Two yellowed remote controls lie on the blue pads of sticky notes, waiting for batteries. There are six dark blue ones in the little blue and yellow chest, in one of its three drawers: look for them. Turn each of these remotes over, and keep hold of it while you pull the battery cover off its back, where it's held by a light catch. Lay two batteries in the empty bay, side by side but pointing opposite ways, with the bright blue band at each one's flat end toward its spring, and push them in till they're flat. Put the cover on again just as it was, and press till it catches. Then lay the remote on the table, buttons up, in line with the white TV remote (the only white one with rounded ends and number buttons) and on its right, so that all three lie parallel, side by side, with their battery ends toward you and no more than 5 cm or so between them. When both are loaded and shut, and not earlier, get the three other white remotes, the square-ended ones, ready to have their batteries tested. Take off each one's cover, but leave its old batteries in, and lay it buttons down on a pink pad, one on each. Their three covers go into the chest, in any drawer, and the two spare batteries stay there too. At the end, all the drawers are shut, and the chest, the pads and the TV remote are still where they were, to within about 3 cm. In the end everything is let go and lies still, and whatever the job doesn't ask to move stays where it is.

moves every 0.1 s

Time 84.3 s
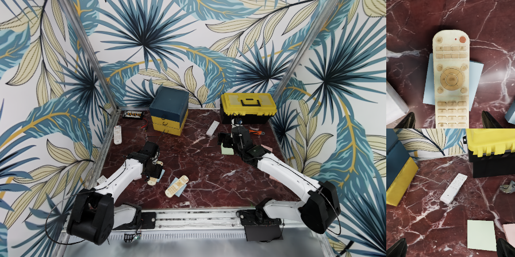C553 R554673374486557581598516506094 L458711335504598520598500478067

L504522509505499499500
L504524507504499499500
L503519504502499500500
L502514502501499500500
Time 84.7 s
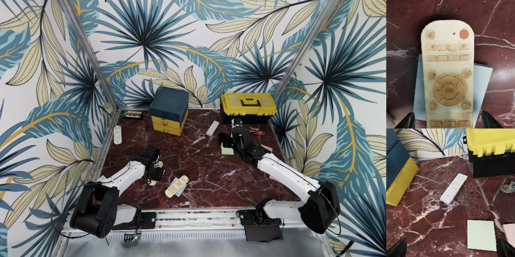C553 R554673374486557581598516506094 L459719334504598518597500478067

L501506503
L501502503
L501500504
L500500504
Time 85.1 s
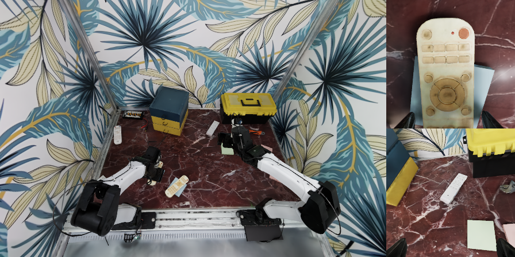C553 R554673374486557581598516506094 L459720334504598518597500477067

L500500504
L500500503
L500500503
hold
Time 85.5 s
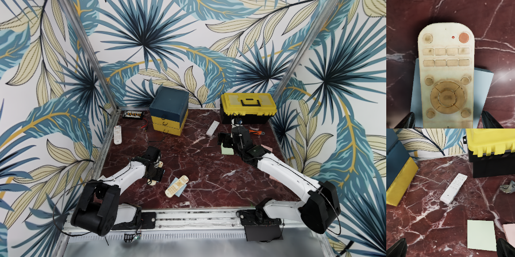C553 R554673374486557581598516506094 L459720335505598520598500478067

hold
hold
hold
hold
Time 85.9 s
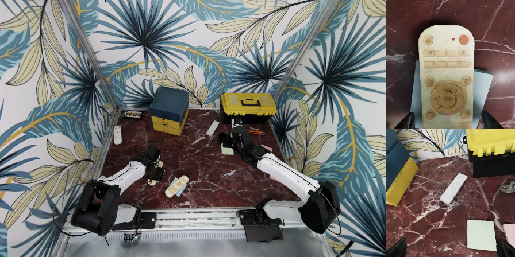C553 R554673374486557581598516506094 L459720335505598520598500479067

L500500499500500501460
L499500499500500501460
L499500500500500501460
L499500500500500500460
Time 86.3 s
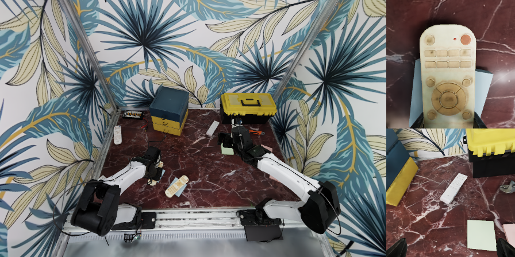C553 R554673374486557581598516506094 L459720335505598520598500479043

L499500500500500500460
L499500500500500500460
R488504489487497513472 L499491497498500501490
R476507478473494526472 L498483494
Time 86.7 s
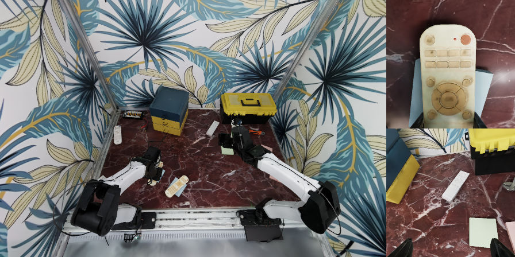C553 R553674373482561577597521507075 L459720334504598519598500479043

R469496473462496538485 L504467499500504497490
R465486471457499545500 L510452506504507492490
R465479470453502547500 L535432528521522480490
R466478469450503547500 L557419543536536471490
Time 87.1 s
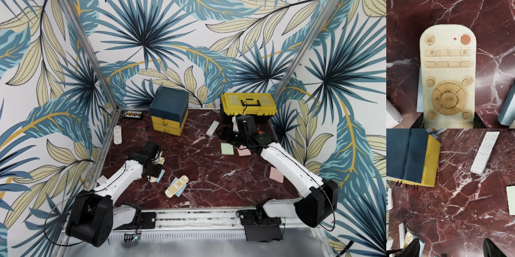C553 R545667369454571554580559491067 L463707337514595527595495469044

R468475471446504546500 L570420544545546469490
R469472472445504546500 L576421545550550471490
R470469474443503545500 L575425543553550475490
R471466475443501544500 L572426540555549478490
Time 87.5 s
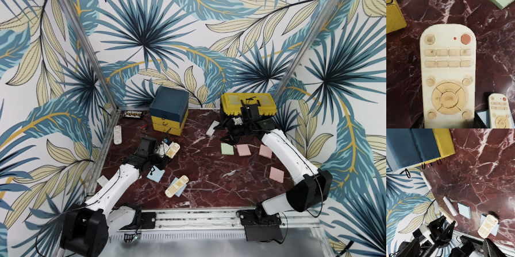C553 R537659366427564524549573453067 L481689350551571548572495431044

R472466480444499541500 L569425536557546481490
R473466484445497538500 L565423532559544483490
R469476488454495531500 L559429527556540486490
R466485492462493524500 L552435522553536487490
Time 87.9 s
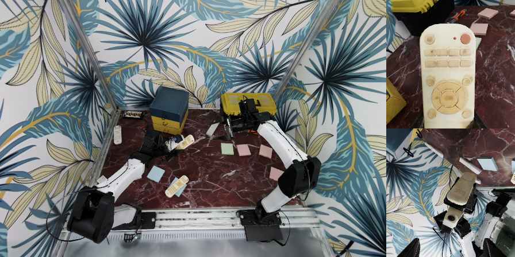C553 R530653365409542499526554420067 L497679360576543548542522412044

R471497492476495514500 L539451518539526491490
R475506492488496505500 L528465514527518493490
R483504492495497502500 L518471508518512495490
R491502495497498501500 L512473504514508495490
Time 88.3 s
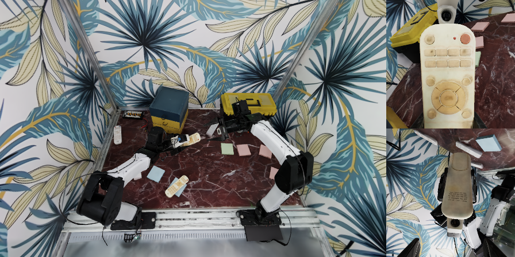C553 R523655363407536491526545414067 L504676364584533543530537412044

R496500497 L509473502512507495490
R497501497 L508474501511506495490
R497501497 L508475501509505496490
R498501497 L507477501509505496490
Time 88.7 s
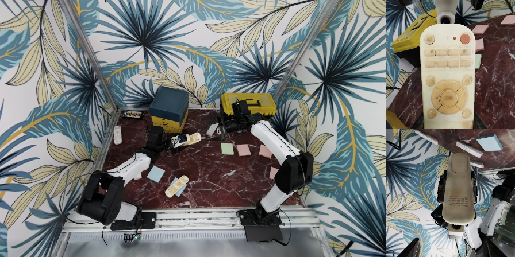C553 R523654363407535491525545414067 L505674364585530542529540413044

R498501497 L506479501508504496490
R498501497 L504486500505503497490
R498501497 L502493500502501499490
R499501498 L501497500
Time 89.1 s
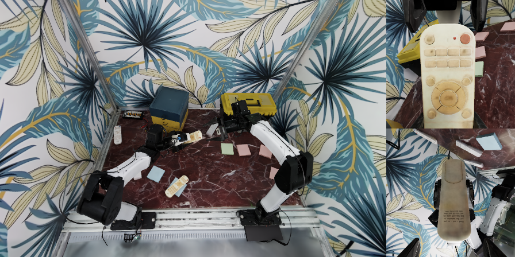C553 R522654363407535490526545414067 L506669364588525541527545415044

R500501499
hold
hold
hold
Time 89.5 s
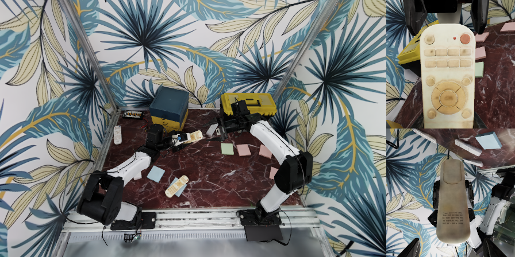C553 R522655363407535490526544414067 L506669364588525541527545415044

hold
hold
hold
hold
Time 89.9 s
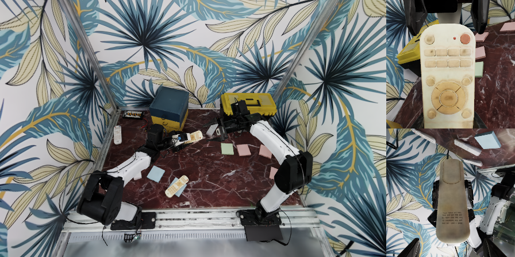C553 R522655362407535489526543414067 L506669364588526541527544414044

hold
hold
hold
hold
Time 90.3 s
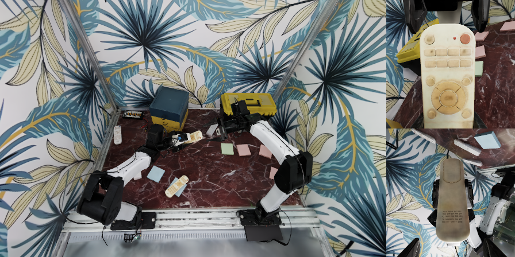C553 R522655362407535489526543414067 L506670364587526541527544414044

hold
R491502503502498504500
R483505505503497507500
R476509504502497506500
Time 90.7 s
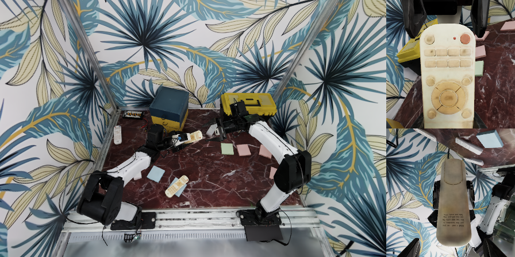C553 R520656363406533488526544414067 L506670365587526541527544415044

R472510502501498503500
R476506498501499502500
R483504496500499501500
R491503499
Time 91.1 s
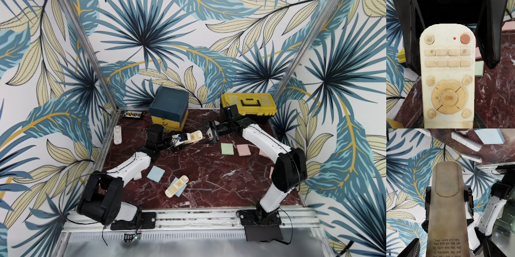C553 R514660361406530484529543414067 L506669364587526541527544415044

R495500502
R497499503
R497500502
R497500502
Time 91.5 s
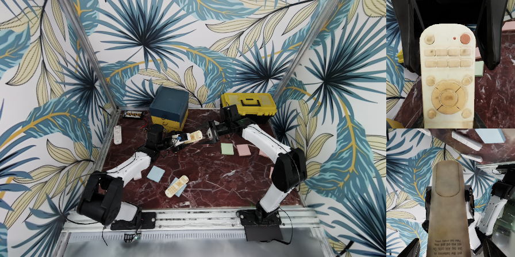C553 R513659361406530484528543414067 L506669364587526541527544415044

R498500502
R498501502
R499501502
hold
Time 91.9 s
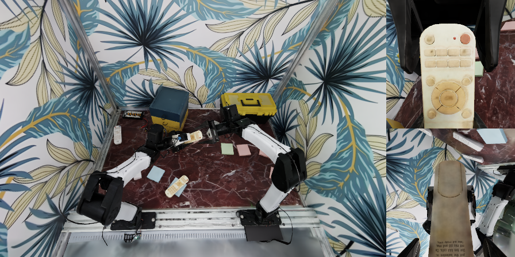C553 R513659361406530485528544414067 L506669364587526541527544415044

hold
hold
hold
hold
hold
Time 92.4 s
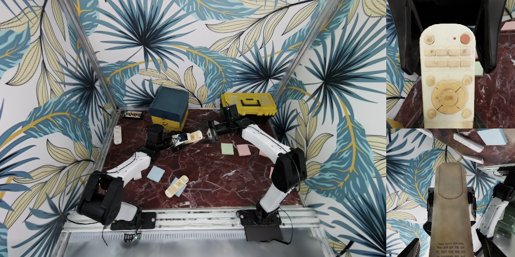C553 R513660362406531485528544414067 L506669364587526541527544415044

R500500499500500500460
R500500499500500500460
R500500499500500500460
R500499499500500500460
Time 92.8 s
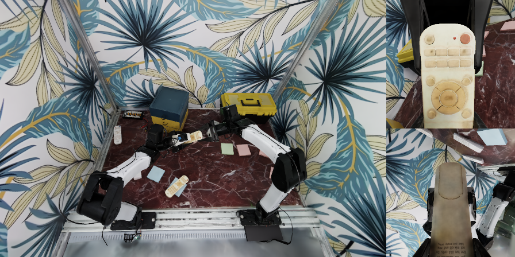C553 R513660362406531485528544414043 L506670364587526541527544415044

R500499499500500500460
R500499499500500500460
L500500500501500500524
L500500500500500500524
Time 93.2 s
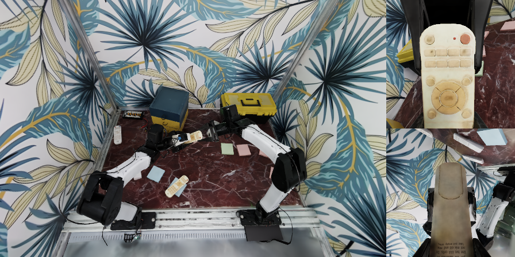C553 R513660362406531485528543414043 L506669364587526541527545415055

L500500500500500500522
R500497500
R501496500
R501497500
R501497500 L483506488493501500500
R501497500 L467510475487501501500
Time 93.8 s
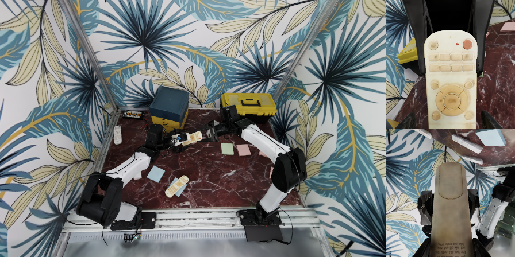C553 R513661361406531485528543414043 L504668364587526542528544415066

R505512507521504490490 L461508479472493500500
R510527514540509480490 L464509485459486498500
R514541512555508470490 L481519496447480498469
R516546509563505463490 L491525504440475498469
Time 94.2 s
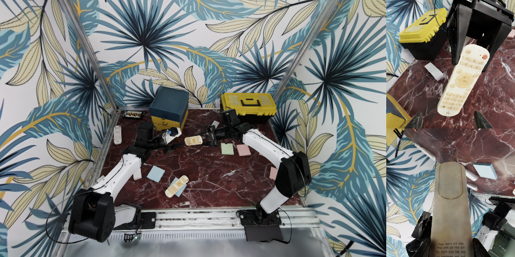C553 R515670361413550502534561429043 L495664362583535544540518410044

R514543510566500461490 L498531506438471500483
R514540512566497459490 L500538506437469502500
R513536514565494458490 L500543503438467505500
R513530516564492458490 L499542502441465508500
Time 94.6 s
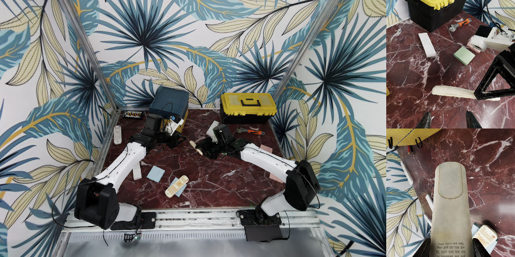C553 R517687356436571529566571473043 L498668366572556541562473426036

R511528516562491458490 L499542499445464511500
R510526516560491458490 L499542497448463514500
R508523513557492460490 L497545495452463518500
R505521511555494461490 L496546494455463520500
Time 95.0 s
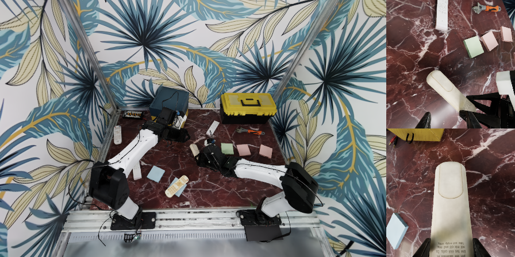C553 R518700352456570556589541519043 L502674368556577531582455465036

R502526508547495466490 L495548492460464523500
R501530504539496469490 L494549491463464525500
R501529504526498480490 L494551490468466528500
R500527505516499489490 L493553489472467529500
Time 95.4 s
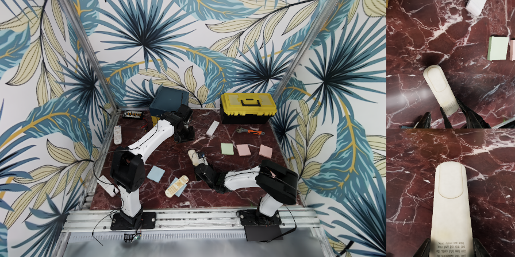C553 R518716348468563571593504537043 L507683369534592519594465503036

R501519506509501496490 L495558489476469530500
R502514506506502498490 L496562490479471530500
R502508505505503499490 L499568492483477526500
R503506505504503499490 L499574492486482522500
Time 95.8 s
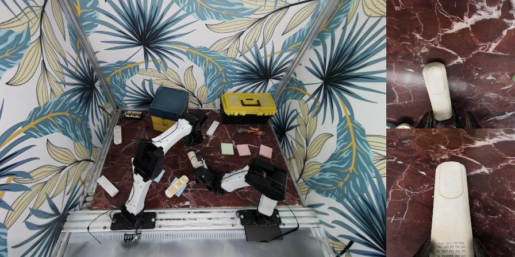C553 R518721349469562572592501538043 L513699370512599509595486529036

R504505503503503498490 L492566489489489517500
R505505503503502497490 L489555489491494512500
R506504502503502497490 L487535491494496509500
R506504502503502497490 L486526492495498508500
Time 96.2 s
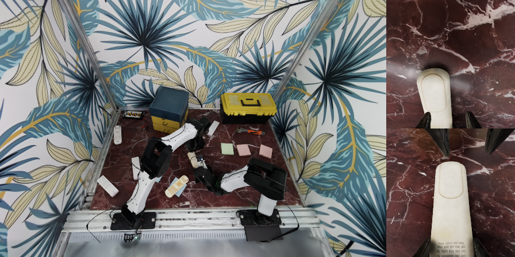C553 R518721349469561573592502538043 L514710369506600505594492534036

R506504502503502497490 L486522491494498508500
R506504502503502497490 L484522490494498509500
R505504502502502497490 L484522489493498509500
R504503502501502498490 L484522489493498509500
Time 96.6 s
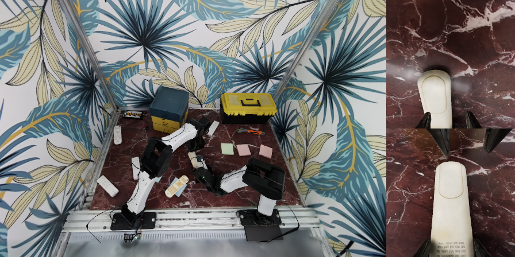C553 R518721349471560574593500537043 L514711370506600505593493535036

R504502501 L485520489493499508500
R503502500 L487514490494499506500
R502502500 L492505494497500504500
R501502500 L497499498
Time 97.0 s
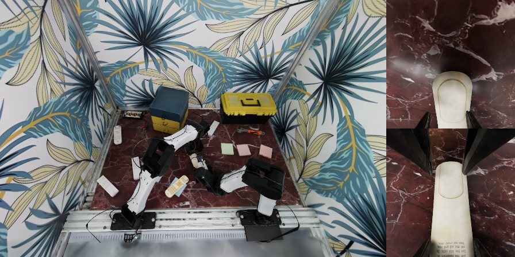C553 R519722349472560575593499536043 L511716367499600499593501536036

R501502500
L500498501
L501498501
L502498501
L502498501
L501498502
L501498502
L501498501
L502498501
L502498501
L505505504501500498500
L509512506502500498500
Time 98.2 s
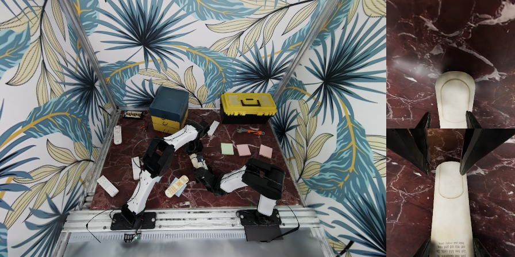C553 R519722349472560575593499536043 L511716367499600499593501536036

L507515504
L504518501500500500500
L501515498
L500513497
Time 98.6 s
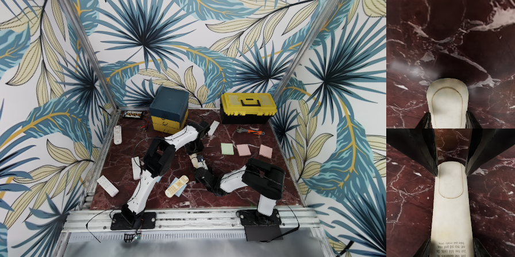C553 R519722349472560575593499536043 L512718368500600501593499536036

L499511496
L499510496
L499510496
L499510496
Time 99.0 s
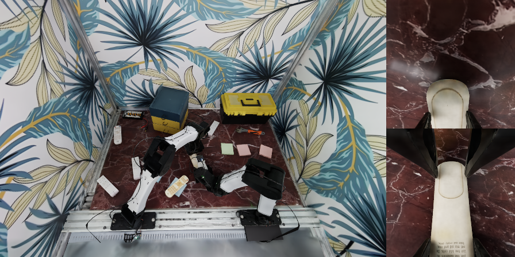C553 R519722349472560575593499536043 L512719368500600501593500536036

L499508497
L500505498
L501502499
L500502499
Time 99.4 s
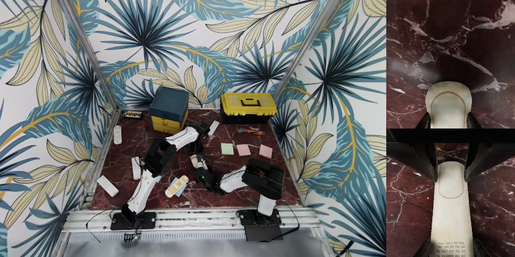C553 R519722349472560575593499536043 L512720367500600500593500536036

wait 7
L499501499499500500494
L499501499499500500494
L499501499499500500494
L499502499499500500489
